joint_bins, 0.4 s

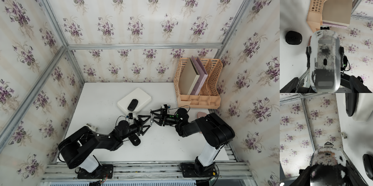R joints 21 103 28 71 -54 97, 295 -40 159, 26 97 -4, -18 1 -98, 56. L joints -46 89 21 61 16 -98, 245 -12 167, 48 -87 -10, 19 -1 98, 85. Camera -127 49 895, 64 -1 -77, -1 -100 0

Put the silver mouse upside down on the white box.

128 129 128 128 129 128 111 126 139 138 129 125 128 241
